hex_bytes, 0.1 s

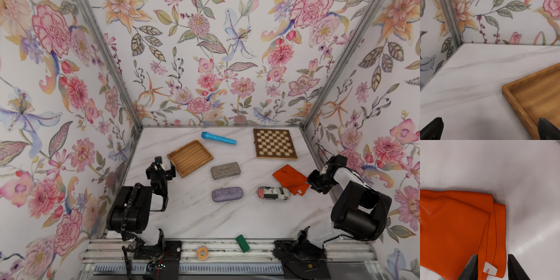R 503 840 413, -7 95 30, 66 27 -70, 30. L -267 791 504, -22 25 94, 98 8 20, 94. Camera 883, -1 76 65, 100 1 0

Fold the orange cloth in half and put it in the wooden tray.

7FD7FB7FF7FC7FA809B08800800800800800800000
